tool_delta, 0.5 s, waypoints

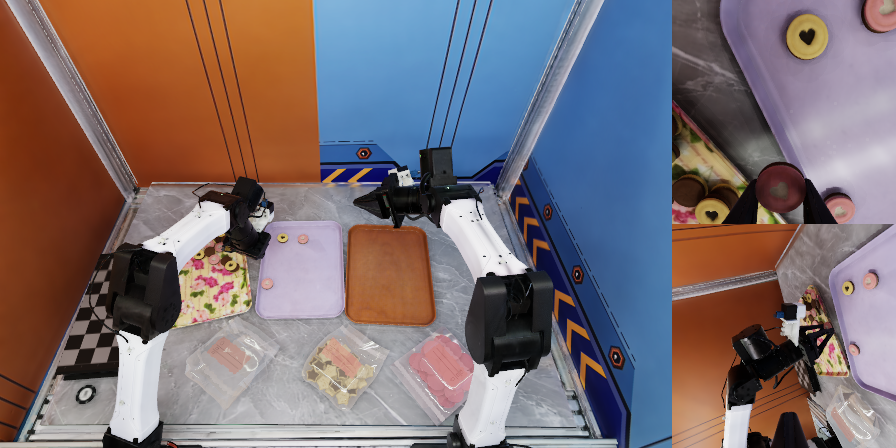R 49 622 586, -87 38 32, 32 92 -23, 0. L -212 824 596, 9 97 22, 92 1 -40, 29. Camera 881, 0 77 64, 100 1 0

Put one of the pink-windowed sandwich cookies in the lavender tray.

R500500500500500500500 L501553544497498509499
